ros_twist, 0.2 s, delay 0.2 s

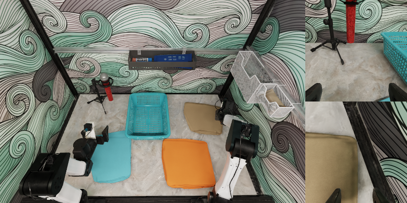R 514 -503 49, 59 -40 -70, -32 -91 25, 39. L 369 283 127, 99 -12 -12, -12 -99 6, 90. Camera -89 -14 885, 65 -1 -76, 0 -100 1

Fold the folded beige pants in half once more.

right_twist: {linear: {x: -0.018, y: -0.002, z: -0.047}, angular: {x: 0.00, y: 0.00, z: 0.00}}
right_gripper: {position: 0.038}
left_twist: {linear: {x: 0.000, y: 0.000, z: 0.000}, angular: {x: 0.00, y: 0.00, z: 0.00}}
left_gripper: {position: 0.090}
